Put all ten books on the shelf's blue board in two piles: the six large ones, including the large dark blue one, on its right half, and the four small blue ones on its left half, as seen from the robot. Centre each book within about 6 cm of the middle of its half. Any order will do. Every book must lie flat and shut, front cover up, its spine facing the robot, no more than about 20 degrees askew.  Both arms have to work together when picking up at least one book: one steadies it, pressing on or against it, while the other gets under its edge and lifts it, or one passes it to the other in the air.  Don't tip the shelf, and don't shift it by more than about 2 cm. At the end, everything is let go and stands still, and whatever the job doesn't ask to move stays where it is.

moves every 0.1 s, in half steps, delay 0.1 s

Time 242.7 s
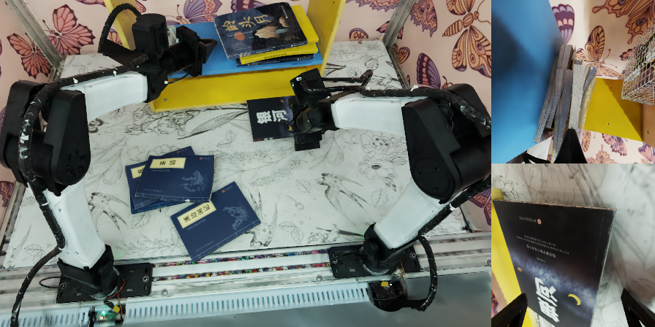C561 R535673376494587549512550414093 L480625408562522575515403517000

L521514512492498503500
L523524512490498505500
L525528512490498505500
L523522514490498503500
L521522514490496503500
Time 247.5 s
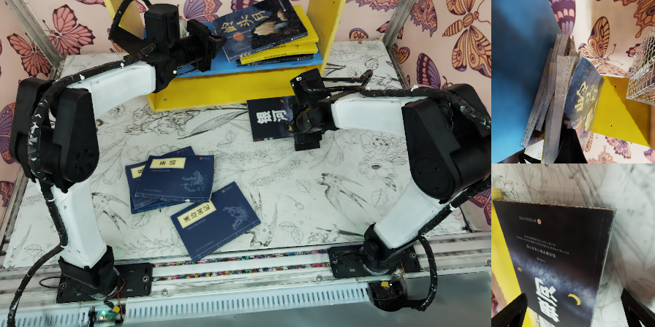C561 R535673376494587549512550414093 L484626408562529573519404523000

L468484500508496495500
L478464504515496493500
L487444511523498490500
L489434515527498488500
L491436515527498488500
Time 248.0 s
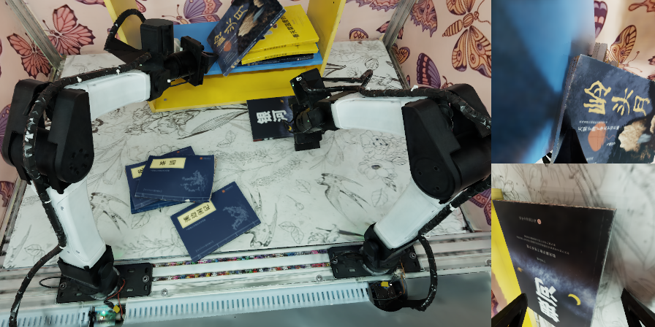C561 R535673376494587549512550414093 L480635406560537571521407531000

L489440515527498490500
L491440515525498490500
L491440513523498490500
L491440513523498492500
L491440515521498492500
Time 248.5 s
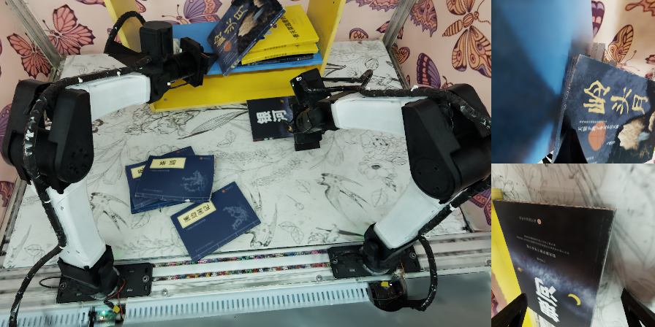C561 R535673376494587549512550414093 L480635406560535572520406529000

L491440513521498492500
L491440513521498492500
L495440514521498492500
L497442512521500492500
L497442512521500492500
L499446510519500491500
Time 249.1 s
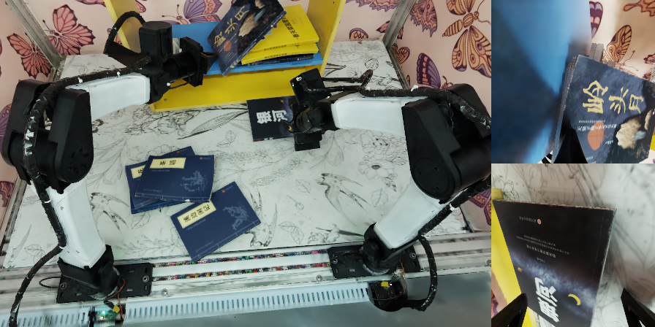C561 R535673376494587549512550414093 L480635406560534572520406528000

L501448508517500493500
L502456506514500495500
L500464504510500497500
L500476504506498496500
L500488504
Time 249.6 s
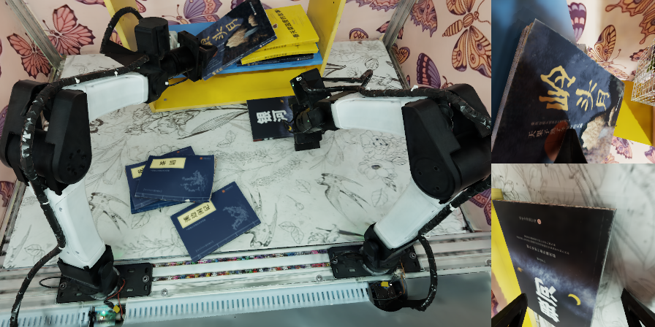C561 R535673376494587549512550414093 L480629407562527574517404522000

L500494504
hold
hold
hold
hold
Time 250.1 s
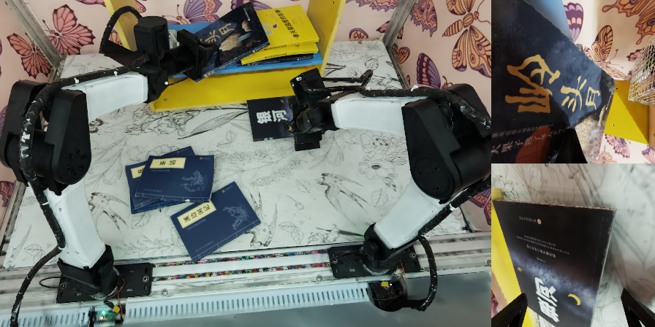C561 R535673376494587549512550414093 L480629407562526574516404521000

hold
hold
hold
hold
hold
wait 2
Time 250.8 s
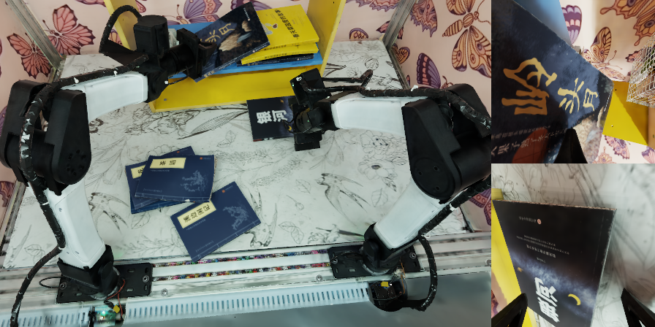C561 R535673376494587549512550414093 L479628408561526575516403521000

hold
L494482494
L489462489500498500500
L490460469505490492514
L491466453507480484509
L495492435508470477515
L501512430508464473507
L501514434510460471514
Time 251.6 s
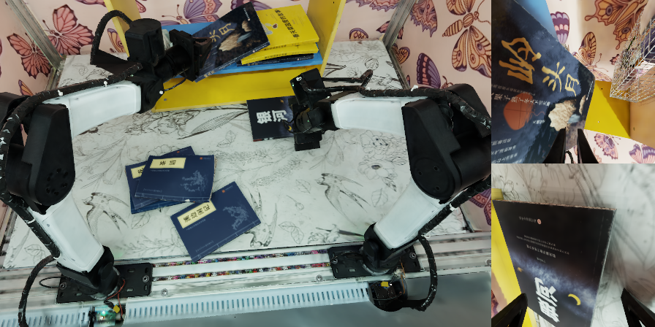C561 R535673376494587549512550414093 L479623397554519582506402519017

L493502439515456467510
L487494455519452465514
L487498465521450463510
L488510475521450463514
L488526479517450465510
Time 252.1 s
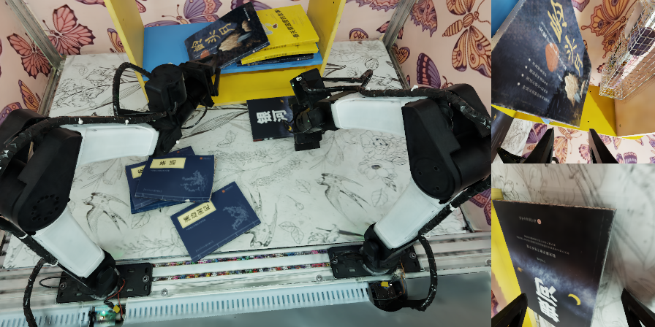C561 R535673376494587549512550414093 L482623386535502594485402508041

L485546485513452467514
L483550485510456471510
L479540486508462477505
L481534493505468480500
L482534499505474486500
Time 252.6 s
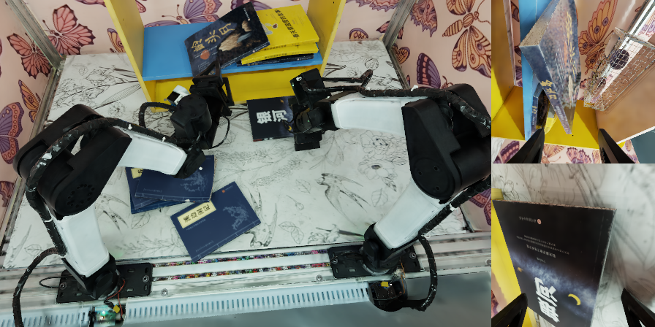C561 R535673376494587549512550414093 L483627384512491599468405495054

L490540505503480488500
L495538508501484490500
L499534508501486492500
L504532506501488492500
L502534502498492496500
